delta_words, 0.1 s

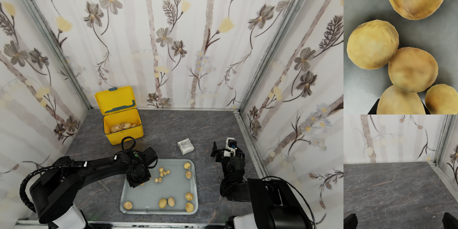R 282 672 406, 11 15 98, 99 -1 -11, 95. L -151 781 255, -1 100 -1, 88 2 47, 37. Camera 803, 1 73 68, 100 -1 0

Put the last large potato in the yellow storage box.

R right 0 tipaway 0 open 1 L left 2 up 48 away 4 tipaway 1 close 5
